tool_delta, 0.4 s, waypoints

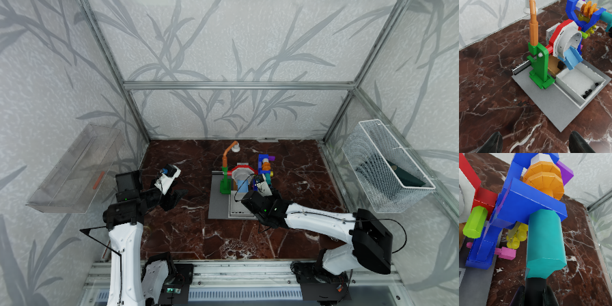R 180 734 407, 28 44 85, 86 -52 -1, 15. L -184 615 347, 55 54 63, 75 1 -66, 54. Camera 894, 0 77 64, 100 0 0

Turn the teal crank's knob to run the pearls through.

R521538482497498497485 L500500500500500500501
